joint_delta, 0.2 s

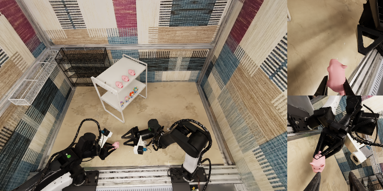R joints 44 101 28 68 -59 -70, 159 47 157, -23 97 -4, 40 13 91, 47. L joints -41 33 18 -27 19 -16, 136 118 111, 32 -70 -64, -62 -66 42, 21. Camera -117 -60 898, 63 -1 -78, -3 -100 -1

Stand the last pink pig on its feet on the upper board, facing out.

R512528499512504494500 L499481518517525523493
